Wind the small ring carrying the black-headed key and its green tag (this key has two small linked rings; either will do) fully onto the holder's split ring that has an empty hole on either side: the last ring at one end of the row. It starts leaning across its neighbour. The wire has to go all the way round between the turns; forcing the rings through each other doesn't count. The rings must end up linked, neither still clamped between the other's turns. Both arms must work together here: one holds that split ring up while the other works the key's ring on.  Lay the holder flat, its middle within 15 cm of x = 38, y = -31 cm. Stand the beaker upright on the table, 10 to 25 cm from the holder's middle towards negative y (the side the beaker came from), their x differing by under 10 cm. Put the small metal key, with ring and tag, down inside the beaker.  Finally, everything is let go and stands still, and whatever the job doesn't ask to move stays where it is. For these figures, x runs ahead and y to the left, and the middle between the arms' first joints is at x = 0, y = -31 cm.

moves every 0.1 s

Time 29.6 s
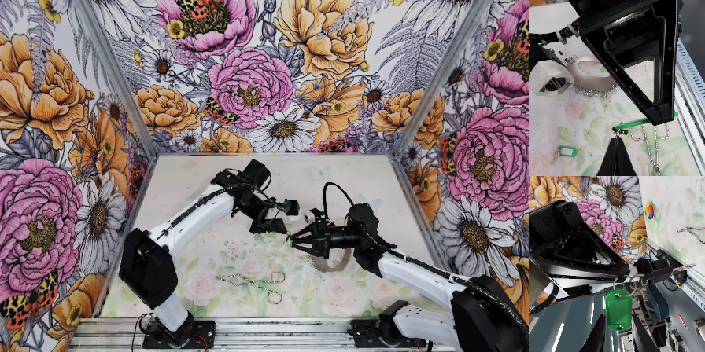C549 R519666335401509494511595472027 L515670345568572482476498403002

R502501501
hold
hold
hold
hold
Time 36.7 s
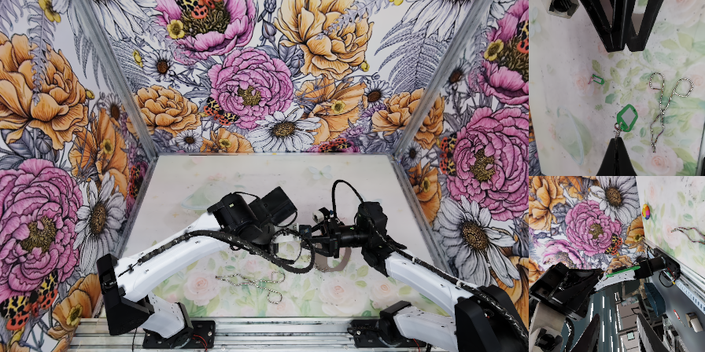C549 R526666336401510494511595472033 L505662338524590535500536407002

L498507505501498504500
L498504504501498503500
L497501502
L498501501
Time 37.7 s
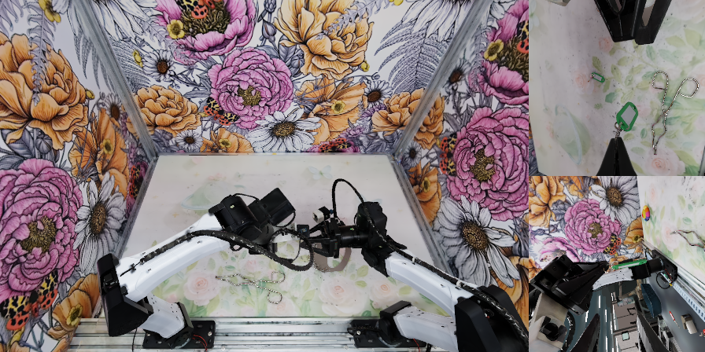C549 R526667336401510494511597479033 L503666339525590536503537407002

R502496505527504501500 L504495501502510475500
R503496506529504501495 L510492501502512472500
R503496506530505500500 L514493500502513471500
R503497506530505500500 L515492500503514471500
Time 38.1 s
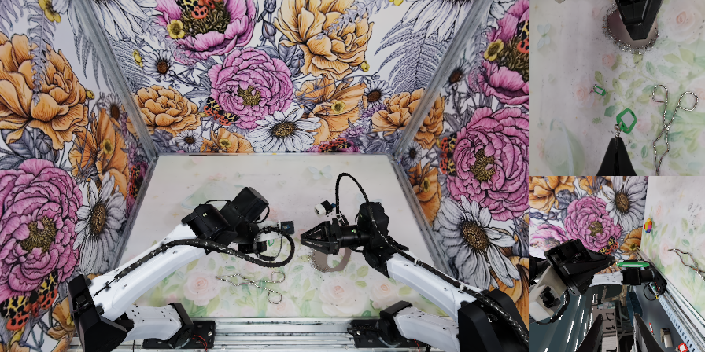C549 R526665337401510498510599505027 L501666340546582534507535407002

R504498507531505500500 L516491499503515471500
R504499507530505500495 L517489499503514470500
R504500507530505500495 L517487498502514470500
R504499507531506500495 L517486497501513469500
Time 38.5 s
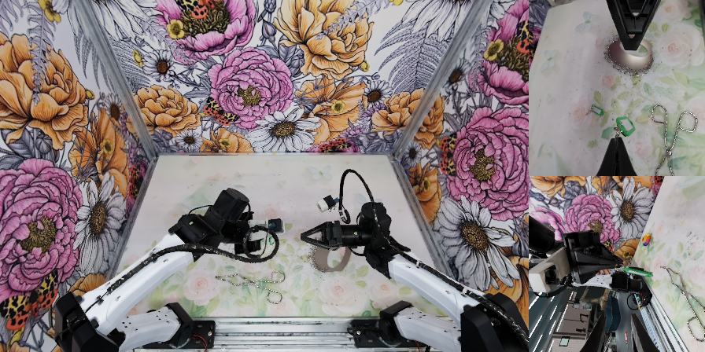C549 R526664338401510502510594532022 L502667341566569530509532406002

R504500506531506500500 L517485497500512469500
R502501505531505500500 L517485496498511469500
R501501505530504500500 L517483496497510469500
R498500504530503499500 L516482495496510469500
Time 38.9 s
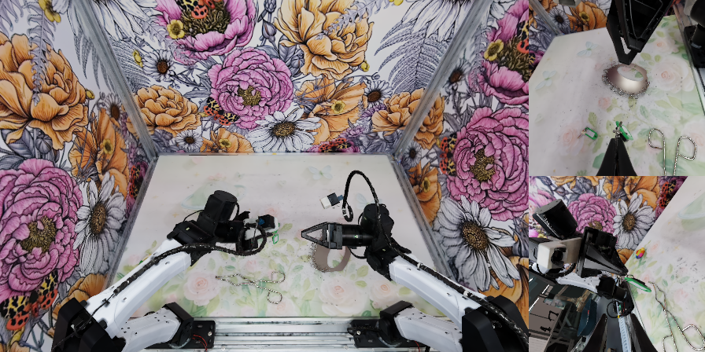C549 R526663340401508507511582557021 L505668342582552523512524404002

R497501503530503499500 L515481495495509469500
R495502502530503498495 L514480495495509469500
R495501502530502498495 L513481495495509469500
R495502503529503498495 L511482496495508470500
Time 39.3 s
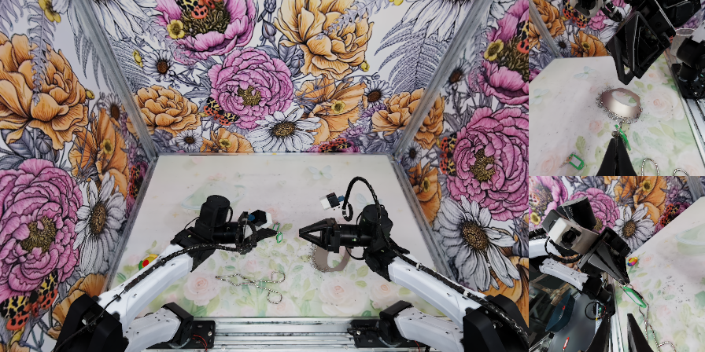C549 R525662340401507509512562578016 L508667343594530516514511402002

R495502503529503498500 L510483496495508470500
R494501504529502498500 L509480496495507470500
R494502504529502498500 L507478496496507470500
R494501504529502498500 L504476495500506477500
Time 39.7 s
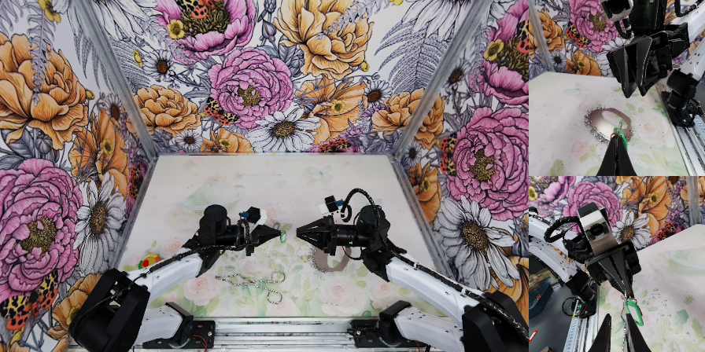C549 R523662341401507510512538592014 L511668344599509512512494401002

R493498504530503498500 L500475493505505484500
R493497504530503499495 L497475492508504489500
R494497505530503499495 L497484492507503493500
R496498505522503499500 L497492493504502496500
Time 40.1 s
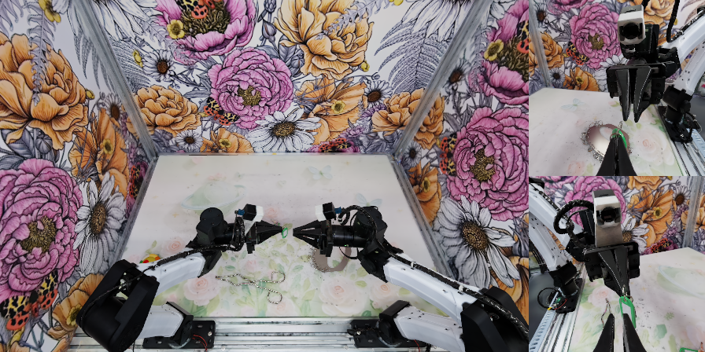C549 R520661341401506511512512599009 L512662344600498510510496401002

R498498505514503500500 L497497494503502498500
R500498504508503500500 L497500494502502499500
R500498504504502500500 L497500494503502499500
R500499503502502501500 L497500494503502499500
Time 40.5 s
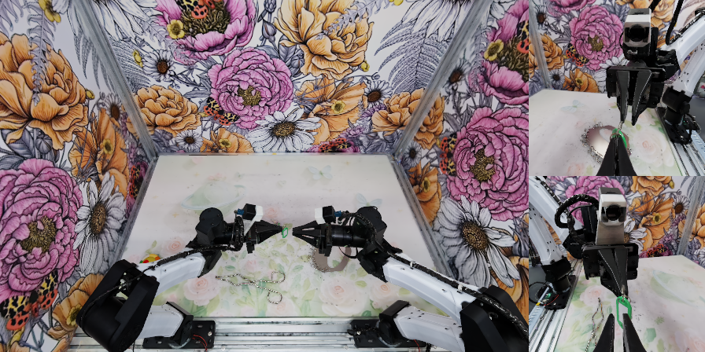C549 R520661341401506512512503599009 L512662344600498510509496401002

R500498503 L497500494503502499500
R500499503 L497501494503502499500
R500499502 L497501494503501499500
R500499502 L497501495
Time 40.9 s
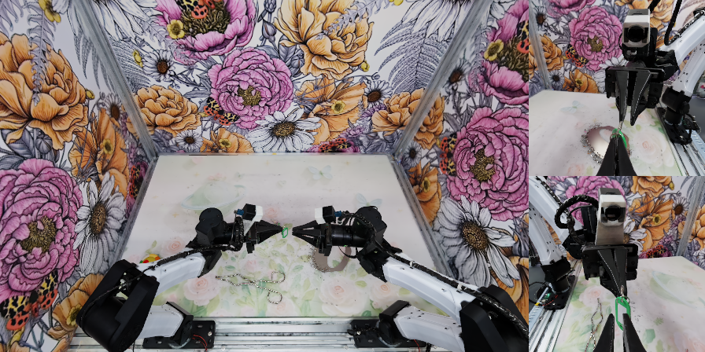C549 R520661341401505512512502599009 L512662343600498509509497400002

R500499502 L497501495
R500499502 L497501495
R500500502 L497501495
R500500502 L497502495
R500500502 L497502495
L497501495
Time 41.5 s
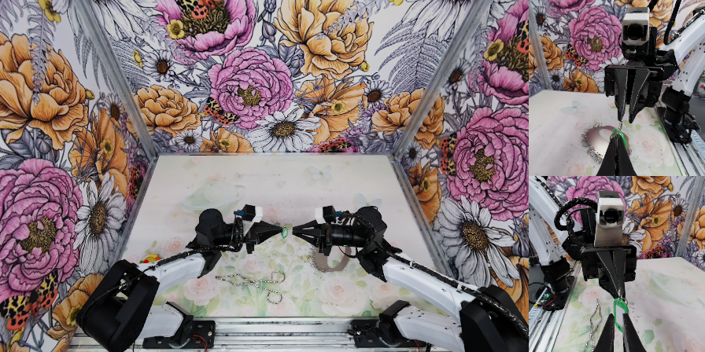C549 R520661341401505512513502599009 L512662343600497509509497400002

L497500496
L497500496
L497500496
L497500496
L497500496
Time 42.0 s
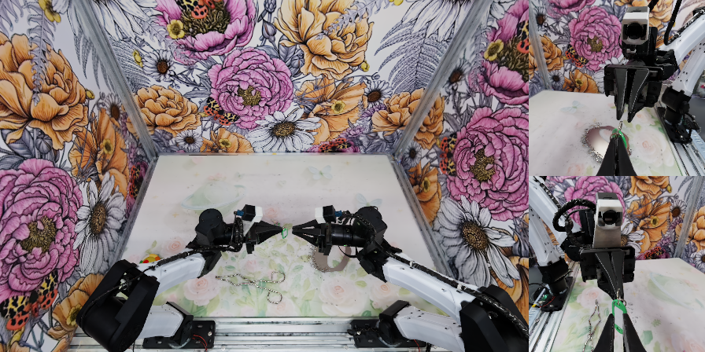C549 R520660342401504514514501599009 L512662343600497509509497400002

R501502500 L497500496
R501503500 L498500496
R501503499 L499498497
R501503499 L499497498
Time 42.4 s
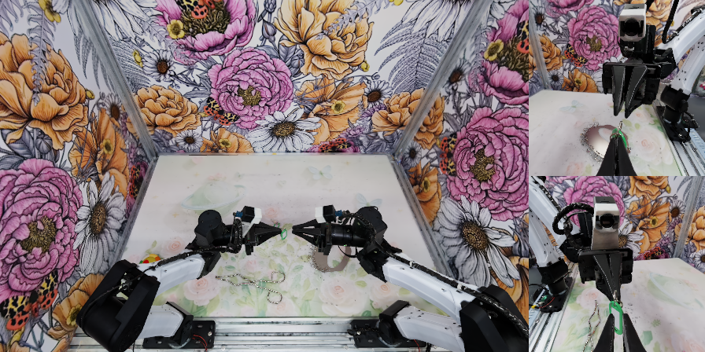C549 R520660342401504514514501599009 L511663342600497509509497400002

R501503499 L500497498
R501503499 L499497499
R501503499 L499498499
R501503499 L500498499
R501503499 L500498499
R500503499 L500498499
R501503499 L500498499
R501502499 L500498499
R500502499 L500498499
R498501499503503499500 L500498499
R496499498506506500500 L500498499
R495498497508509500500
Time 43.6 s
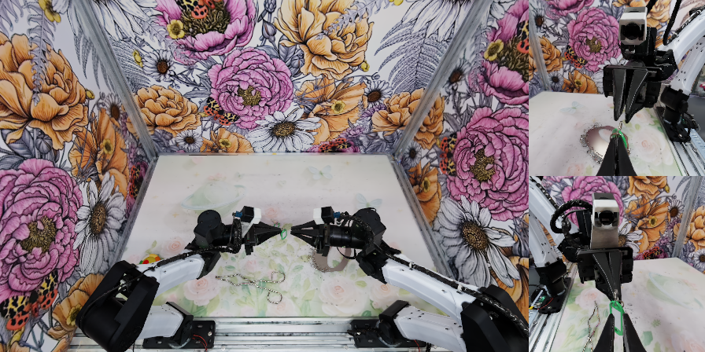C549 R519661341401504516516500599009 L511662342600497508508498400002

R496496498510511501500
R496494502510510501500
R495495505508509501500
R494496507506506500500
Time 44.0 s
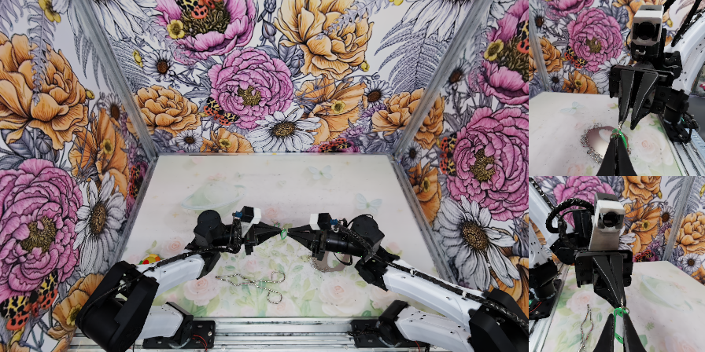C549 R516660340403503523523494597009 L511662342600497508508498400002

R494497506505504500500
R495498506504503500500
R497496504504502500500
R498493503504501501500
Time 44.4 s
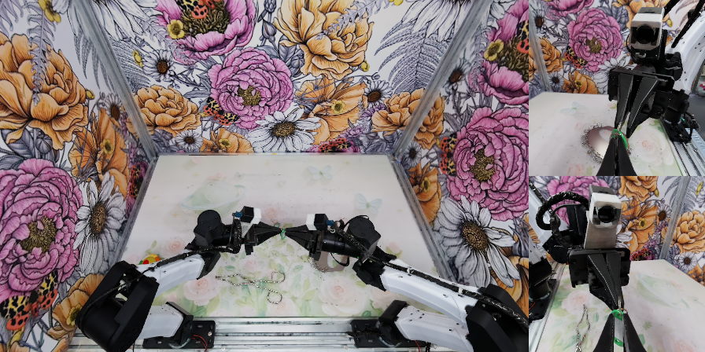C549 R515661341403504526525494597009 L511662342600497508508498400002

R499492502504501501500
R499492501504500501500
R499493501504500501500
R499493501504500501500
R499493501504500501500
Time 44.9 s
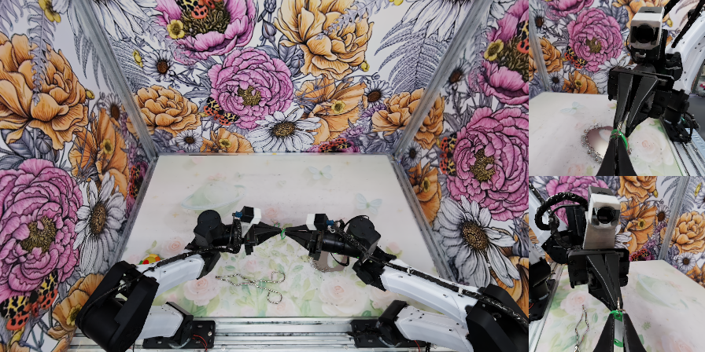C549 R515661341404503526526493596009 L511662342600497508508499400002

R499493501504500501500
R499494501503500501500
R499494501503500501500
R499494501503500501500
R499494501503500501500
R499494501503500500500
R499495501
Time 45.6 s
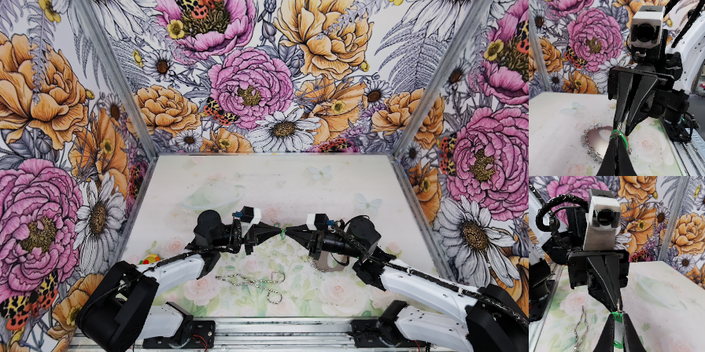C549 R515661341403503526526492596009 L511662342600497508508499400002

R499495501
R499495501
R499495501
R499495501
R499495501
R499495501
R499495501
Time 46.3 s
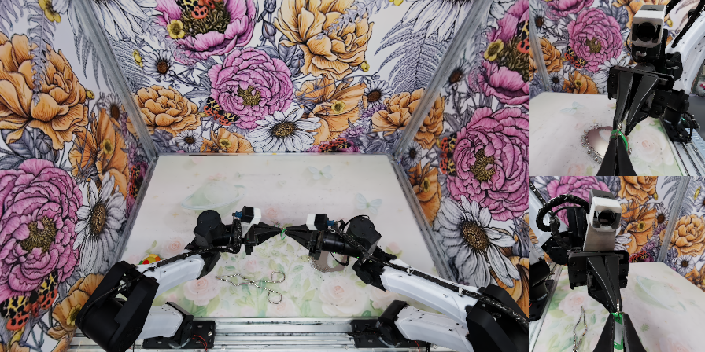C549 R515660341403502526526491596009 L511662342600497508508499400002

R499496501
hold
hold
hold
hold
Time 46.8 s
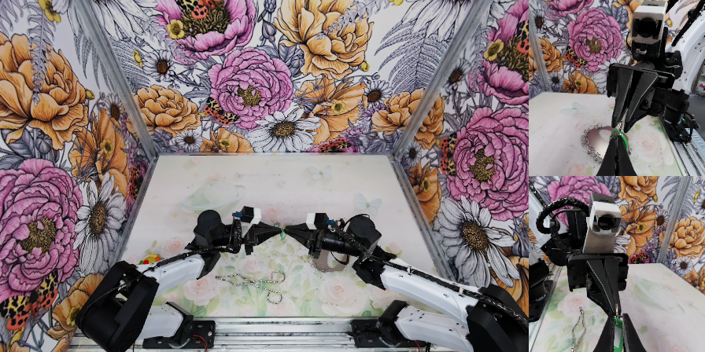C549 R515659342403502526526490596009 L511662342600497508508499400002

hold
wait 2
R500500499
hold
R500500499500500501495
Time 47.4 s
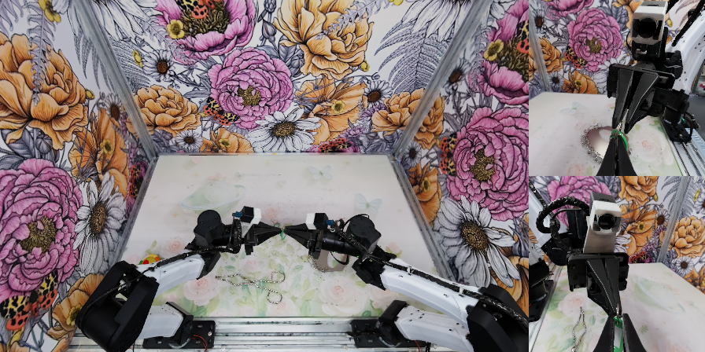C549 R515659342403502526526490596006 L511662342600497509509499400002

R500500499500500501495
hold
hold
hold
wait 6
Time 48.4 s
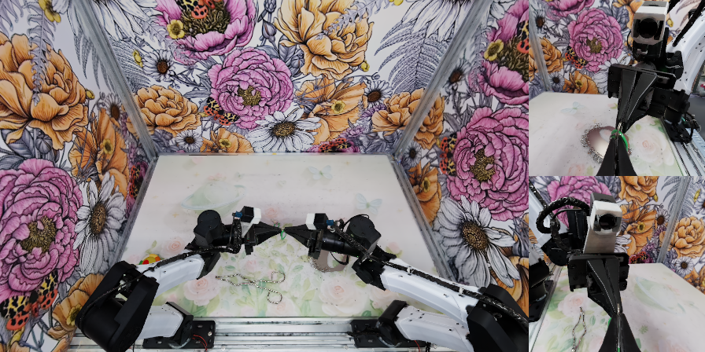C549 R515659342403502526526490596003 L511662342600497509509499400002

hold
hold
hold
hold
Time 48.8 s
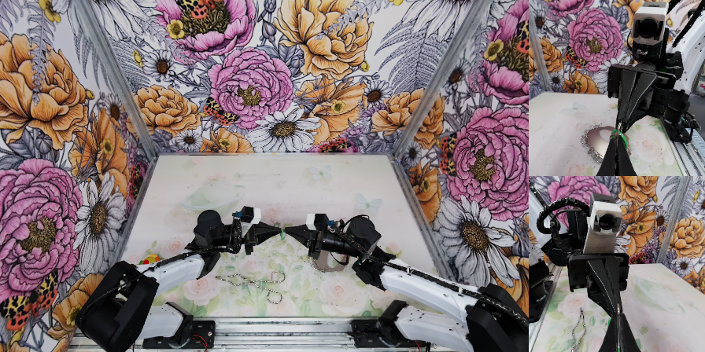C549 R515659341404502526526490596003 L511662342600497509509499400002

L500501500499500500514
L500501500499500500509
hold
R500503500
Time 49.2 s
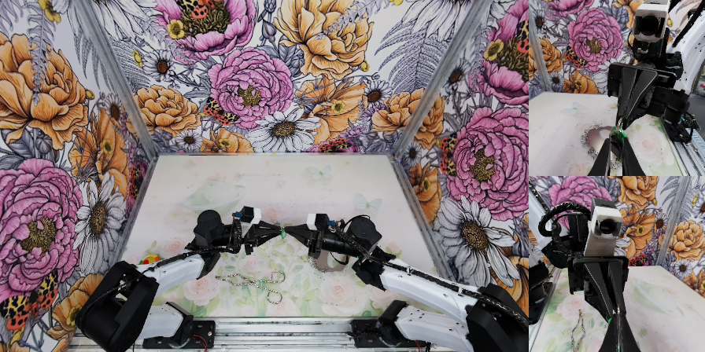C549 R515658341403500526526489596003 L511662342600497509509499400011

R500504500
R500504500
R500504500
R500504500 L500500500501503505500
R500504500 L500499500503506510500
R500504500 L500496501505508514500
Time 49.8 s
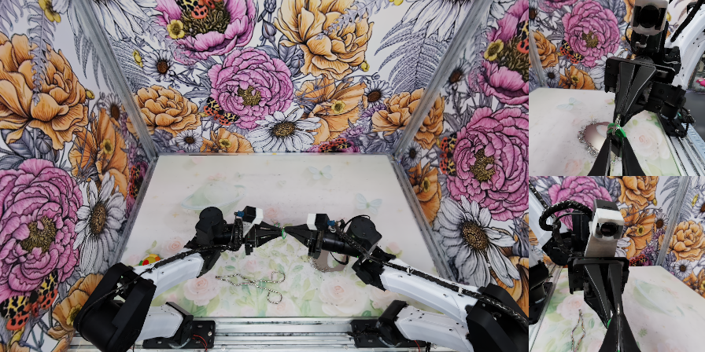C549 R515658341403500526526489596002 L511662342600502505505499400011

R500504500 L500494502507509516500
R500504500 L499501500505510518500
R500503500 L498508498503510520500
R500503500 L497509497503510520500
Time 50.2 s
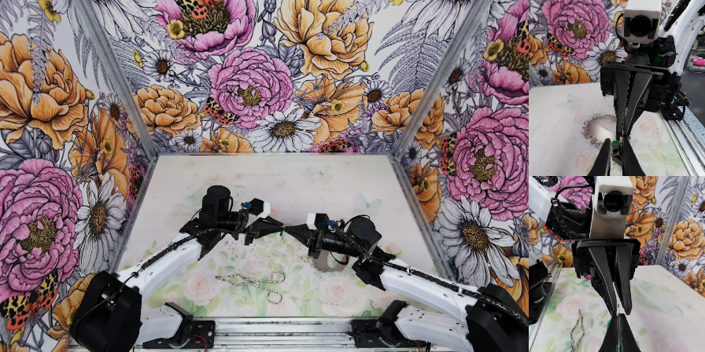C549 R515659342404500527527490596002 L512658343599517497496507400011

R500503500 L497511497503510520500
R500503499 L496512497503510520500
R500502499 L496512496503510520500
R500502498 L497511496504510521500
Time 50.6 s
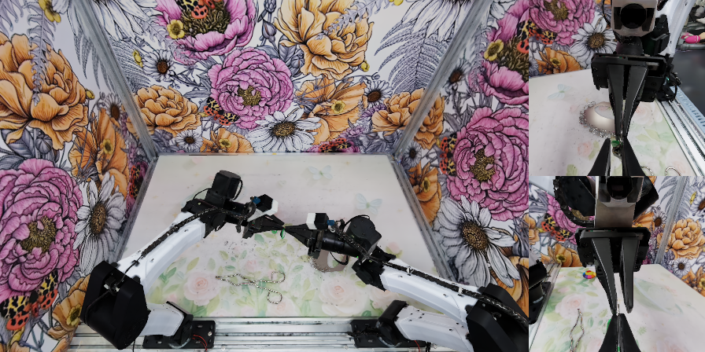C549 R515659342404501528527490596002 L513658343593534488484509402011

R500502498 L496511496505510521500
R500501498 L495511497504507516500
R500501497 L495510496502504511500
R500500497 L495510496501502507500
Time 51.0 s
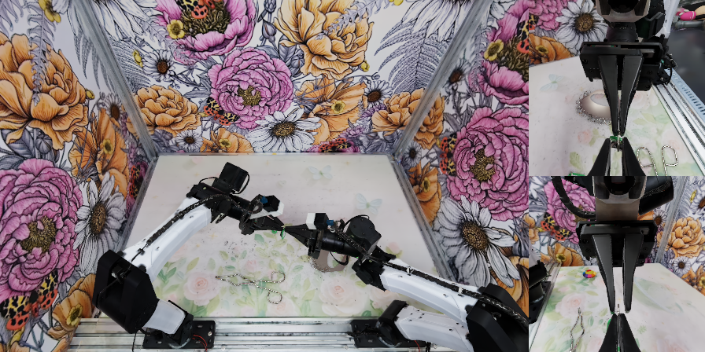C549 R515659342404502528527490596002 L512660343587546484477510403011

R500500498 L497506498500501504500
R500500498 L499503499
hold
hold
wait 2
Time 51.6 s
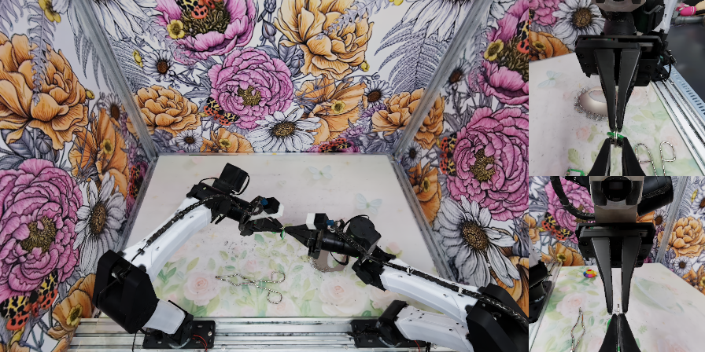C549 R515659342404502527527490596002 L511661343586548484477510403011

hold
hold
hold
hold
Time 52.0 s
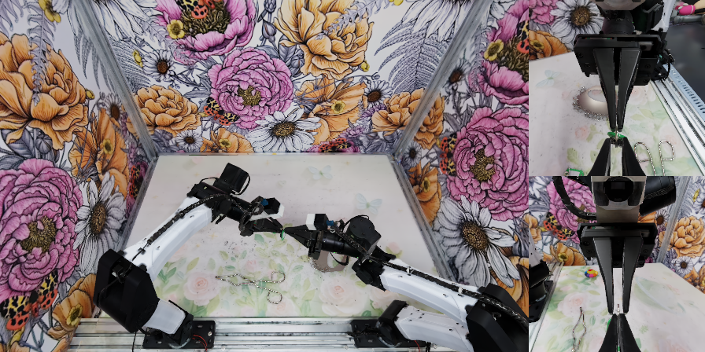C549 R515660341404502526526491596002 L511661342586549484476510403011

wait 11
L499499500
hold
hold
hold
hold
hold
hold
L499499500500500500495
L500499500500500500495
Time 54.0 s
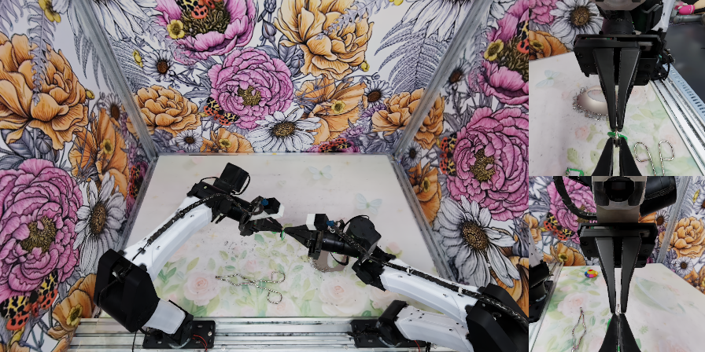C549 R515660341404502526526490596002 L511661342586549483476510403005

L500499500500500500494
hold
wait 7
R500500500500500499506
R500500500500500499506
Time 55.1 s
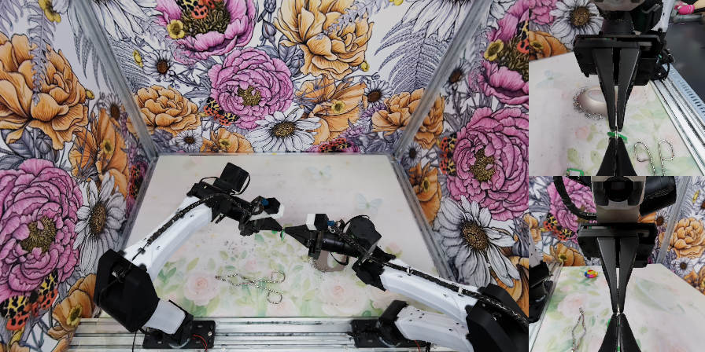C549 R515659341404501526526490596004 L511660342586549483476510404002

R500500500500500499505
hold
hold
hold
R499503501
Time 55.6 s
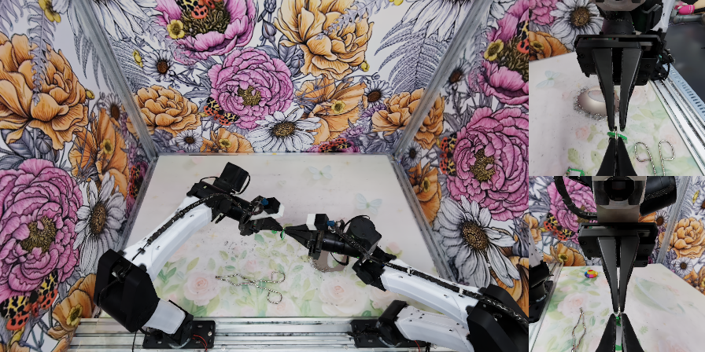C549 R515659341404501526526490596006 L511660342586549483476510404002

R499503501
R500504501
R500506501
R500505501
R500505501
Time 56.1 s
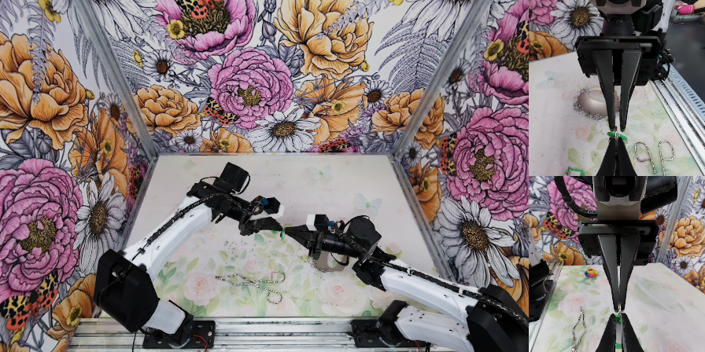C549 R515660341404502526526490596006 L511660342586549483476510404002

R499504501
R499504500
R499504500
R499504501
R499504501
R499504501
R499504500
R499504500
R499504500
R499503501
R499504501
R499503501
R499503501
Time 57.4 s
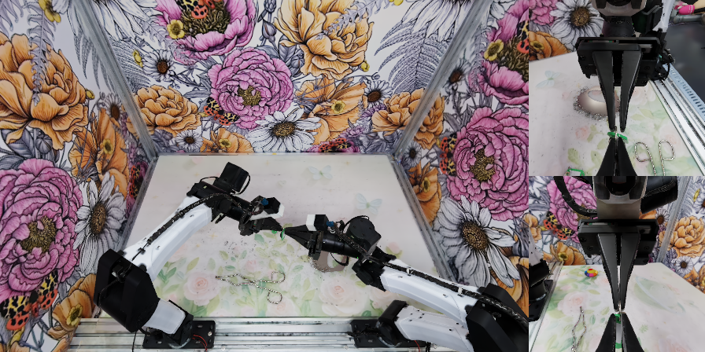C549 R515660341404502526526490596006 L511660342586549483476510404002

R500503501
R499503500
R499502500
R499502500
R500502501
R500502501
R499502500
R499502500
R499502500
R500502501
R499502500
R499503498
R499503497
R499503498
R499502497
R498502496
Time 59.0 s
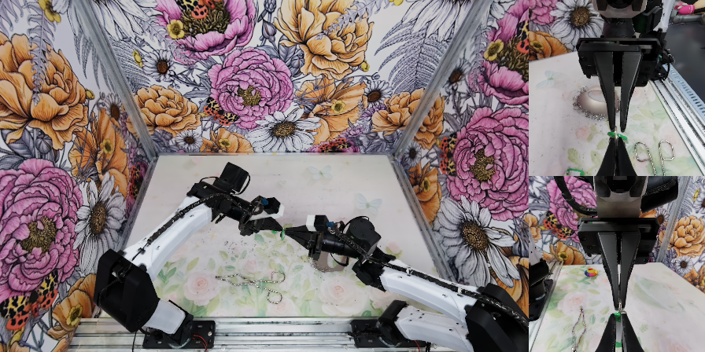C549 R515661341404502527526490596006 L511660342586549483476510404002

R498502496
R499501496
R499501496
R499501496
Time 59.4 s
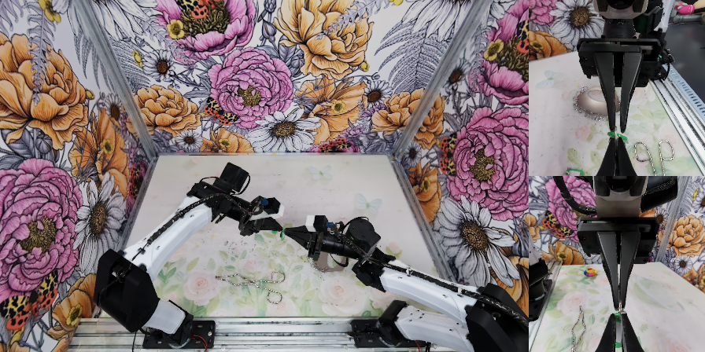C549 R515661341404502527527490596006 L511660342586549483476510404002

R499501497
R499501497
R499501497
R499501496
R499501496
R499501497
R499501497
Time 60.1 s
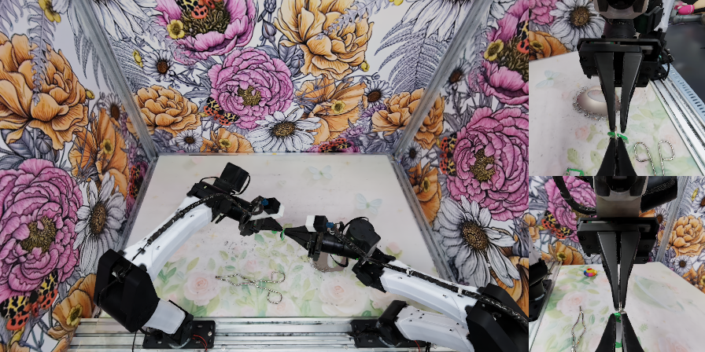C549 R515661341404502528527490596006 L511660342586549483475510404002

R499501497
R499501497
R499501497
R499501497
R499501497
R499500497
R500500498
R500500498
R499500498
R500500498
R500500498
R499500498
R499500498
R499500498
R499500498
R499500498
hold
R500500498
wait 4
R499500497
R498501496
R498501494
R498501493
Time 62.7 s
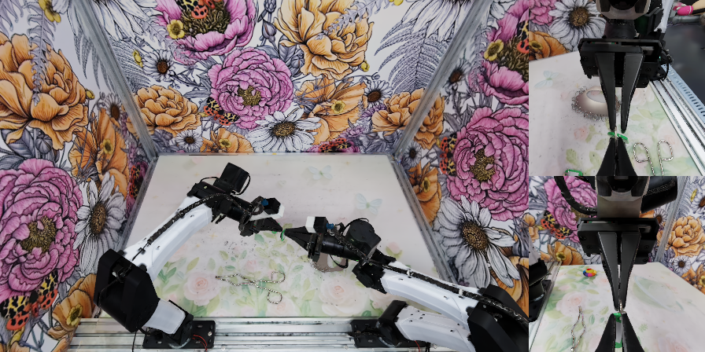C549 R515661341404502529528490595006 L511660342586549483475509404002

R497502492
R497502492
R496502491 L499501502
R496502491499497500500 L500501502
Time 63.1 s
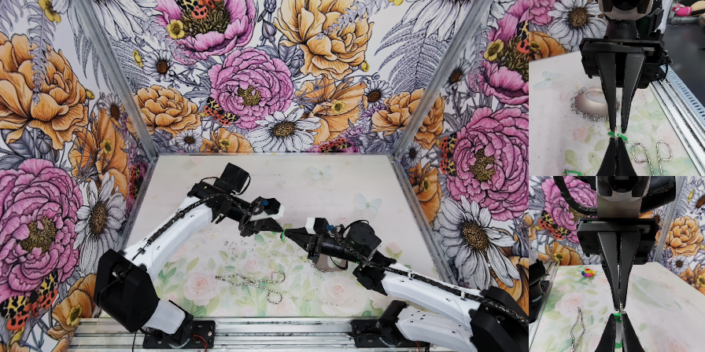C549 R515661340405501530530490595007 L511660341586548482475509404002

R496502491499497500500 L500501502
R497502491499496500500 L500500503
R497502491499496500500 L500500503
R497502491499495500500 L500500503
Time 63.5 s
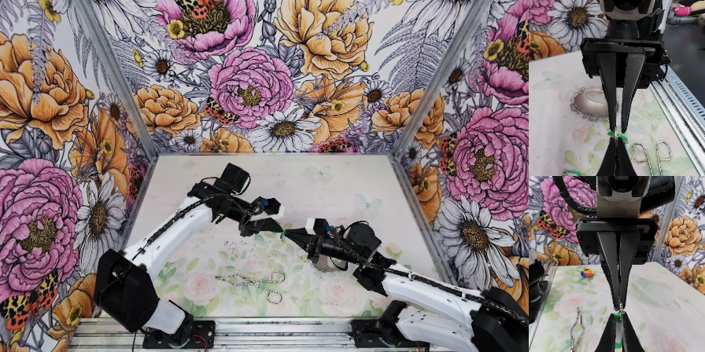C549 R515661340405501531531489594007 L512660341586548482475509404002

R496502491499495500500 L500500503
R496502491499495500500 L499500503
R496502492499495500500 L499500503
R496502492499495500500 L499500503
R496502491499495500500 L499500503
R496502491499495500500 L500500503
R496502491499495500500 L500500503
R496502492499495500500 L500500503
R496502492499495500500 L499500503
R498502495499495500500 L500500503
R499501499499495500500 L500500503
R499501499499495500500 L500500503
R499501501499495500500 L500500503
R500501504499496499500 L499500502
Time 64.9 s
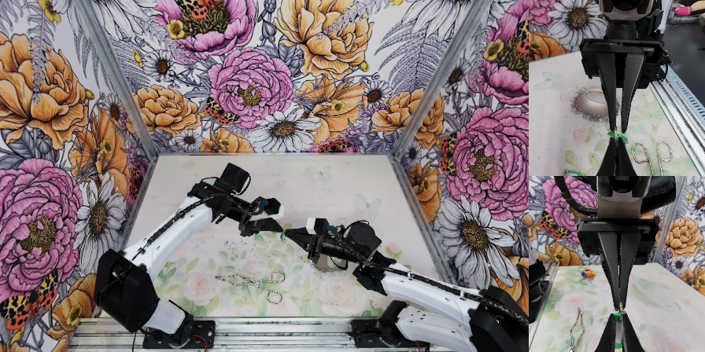C549 R515661340405501530530489595007 L512660342586548482475509404002

R500501505499497499500 L499501502
R500499505498497499500
R499497506
R499496505
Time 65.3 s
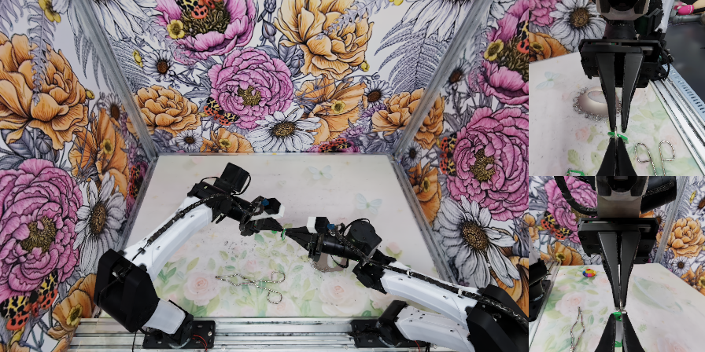C549 R515661341404501528528489595007 L512660342586549483475511404002

R499494504
R499494503
R499495503
R499495503
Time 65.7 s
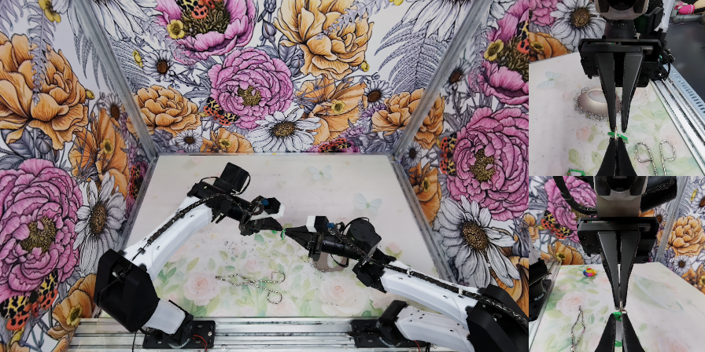C549 R515661341404502528528490596007 L512660342586549483475511404002

R499495503
R499494503
R499495503
R499494503
R499494503
R499494503
R499494503
R500494503
R500494503
R500494504
R500494504
R500493504
R500493504
R500493504
R500493504
R500493504
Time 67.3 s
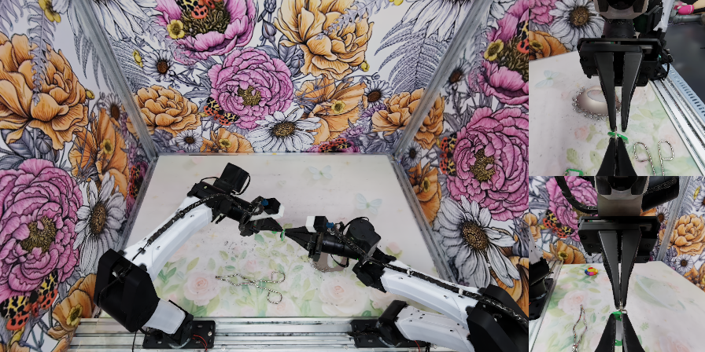C549 R515661341404503527526491596007 L511661342586549483475510404002

R500493504
R500493504
R500494504
R500494503
